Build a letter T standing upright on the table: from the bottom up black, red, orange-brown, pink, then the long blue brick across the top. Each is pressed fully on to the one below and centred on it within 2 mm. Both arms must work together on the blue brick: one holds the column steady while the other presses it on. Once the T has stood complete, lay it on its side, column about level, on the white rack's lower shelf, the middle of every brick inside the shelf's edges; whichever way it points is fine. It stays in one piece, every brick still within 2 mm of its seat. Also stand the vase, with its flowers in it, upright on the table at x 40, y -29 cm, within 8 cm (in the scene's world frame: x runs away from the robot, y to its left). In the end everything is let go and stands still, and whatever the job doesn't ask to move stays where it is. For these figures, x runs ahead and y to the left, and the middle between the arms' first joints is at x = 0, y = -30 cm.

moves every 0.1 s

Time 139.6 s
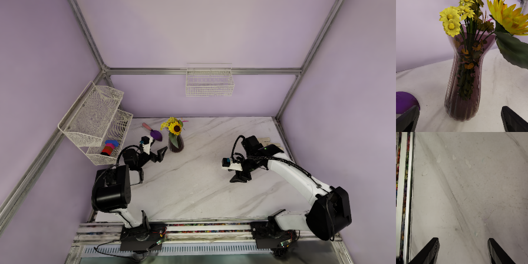C550 R539687334446584497501505600056 L449683381558510581582492443091

L504478493512505500500
L503483494510503501500
L502487494508502501500
L501490494507502501500
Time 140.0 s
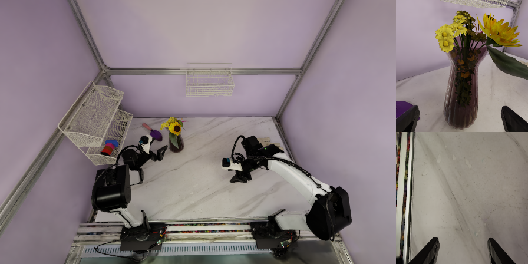C550 R539687334446584497501505600056 L449680381560504580580495441091

L501493495505502501500
L501495497503501501500
L501497498
hold
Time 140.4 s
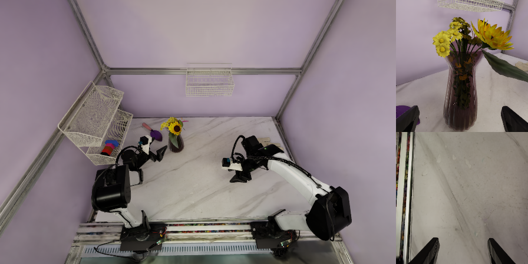C550 R539687334446584497501505600056 L449679380561502579579497439091

hold
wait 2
L510498513
L520499527
L528499541
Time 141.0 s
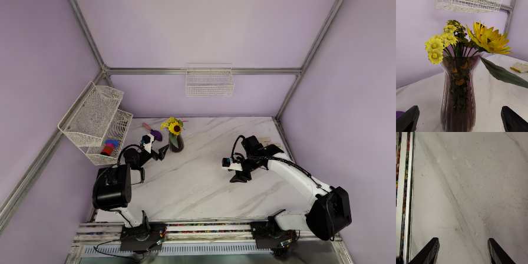C550 R539687334446584497501505600056 L454677383563501578578499437091

L529503550
L522506546498496500500
L518507542497495500500
L513508534497495500500
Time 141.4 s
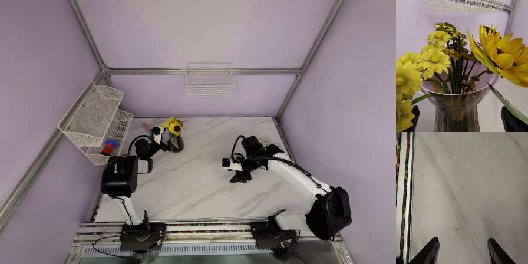C550 R539687334446584497501505600056 L463677395563500577577500437091

L511508529497496500500
L508509523497496500500
L506509519497497500500
L504509514497497500500
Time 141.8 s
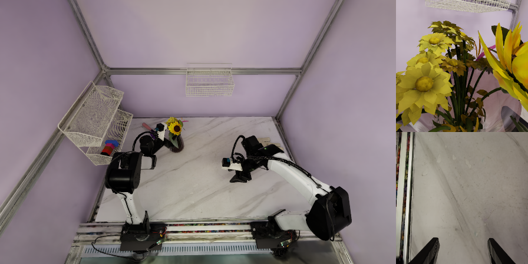C550 R539687334446584497501505600056 L466677400562500578578500438091

L502508511497498500500
L501508509497498500500
L500508508497498500500
L501508508497498500488
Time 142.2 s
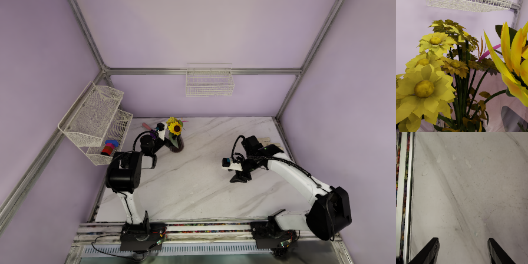C550 R539687334446584497501505600056 L466677401562501579579500438091

L501508507497499500488
L501507506498499500493
L500505503
L500502502
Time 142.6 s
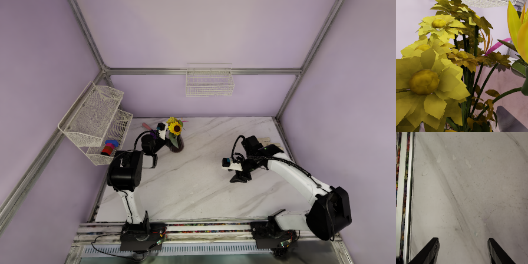C550 R539687334446584497501505600056 L466679402561503579579498439080

hold
L500498500500500500467
L500499500500500500467
L499499500500500500483
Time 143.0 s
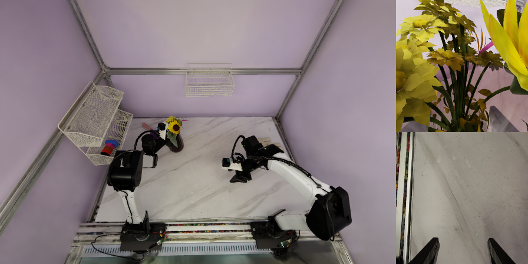C550 R539687334446584497501505600056 L466679403561503579579499439065

L499499500500500500484
L500499500500500500484
hold
L500493500
L499486500
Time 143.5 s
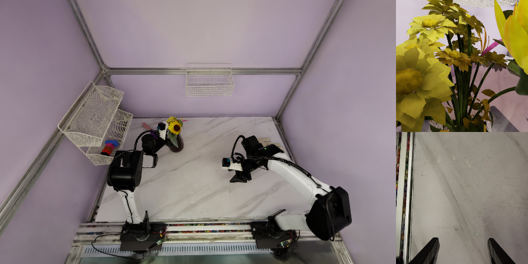C550 R539687334446584497501505600056 L466679403561503579579499439065

L510475494
L522464488
L540460477
L555455469505501499490
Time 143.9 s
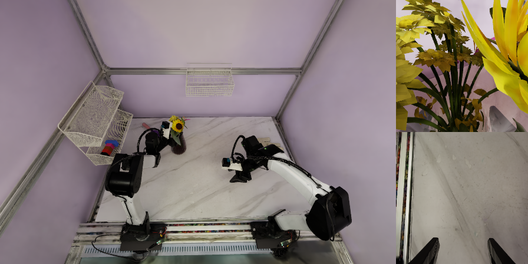C550 R539687334446584497501505600056 L471679401559511580580495441065

L562458465509501499490
L561461466512499498490
L553467470514497497490
L547472474514495495490
